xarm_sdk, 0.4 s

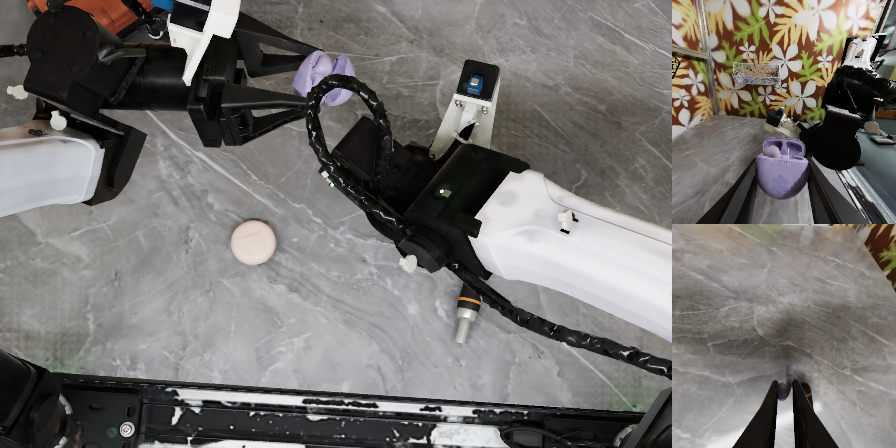R 274 -111 104, 62 -28 -73, -27 -95 14, 14. L 286 45 236, -2 -100 9, -99 3 13, 49. Camera -6 5 803, 29 2 -96, 6 -100 0
right.set_servo_cartesian([273.9, -111.0, 104.0, 169.2, -41.6, -8.6])
right.set_gripper_position(128)
left.set_servo_cartesian([286.2, 44.6, 236.0, 55.8, -80.7, 32.8])
left.set_gripper_position(439)

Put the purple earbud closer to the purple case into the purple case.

right.set_servo_cartesian([257.5, -105.6, 177.2, 164.2, -42.5, 6.2])
right.set_gripper_position(69)
left.set_servo_cartesian([283.4, 33.8, 227.1, 57.2, -80.7, 30.8])
left.set_gripper_position(344)
